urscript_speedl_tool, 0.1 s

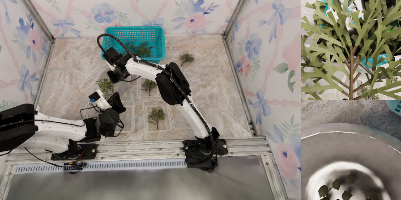R -191 793 548, -37 89 28, 79 14 59, 24. L -156 694 386, 7 16 98, 78 -63 4, 7. Camera 838, 0 89 46, 100 0 0

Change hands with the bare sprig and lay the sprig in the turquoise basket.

speedl(in_tool([0.016, -0.031, -0.126, 0.29, 0.04, -0.41]), a=5) # right
rq_move(177) # right
speedl(in_tool([0.000, 0.000, 0.000, 0.00, 0.00, 0.00]), a=5) # left
rq_move(255) # left
